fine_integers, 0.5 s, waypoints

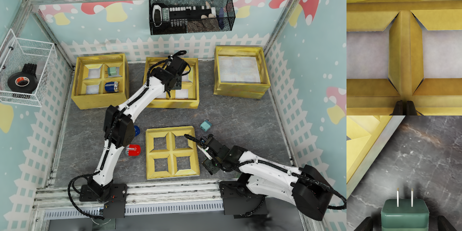R 123 -177 19, 21 17 -96, 64 -77 1, 63. L 479 1 151, 56 -2 -83, -6 -100 -1, 2. Camera -121 2 979, 45 -1 -89, -2 -100 0
12340,-17682,1929,-28503,-10326,-3887,6264,47869,123,15144,29973,-932,9110,204

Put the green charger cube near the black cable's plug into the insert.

12323,-17712,1987,-28462,-10286,-3944,6284,47034,448,12148,30592,-1231,8108,156
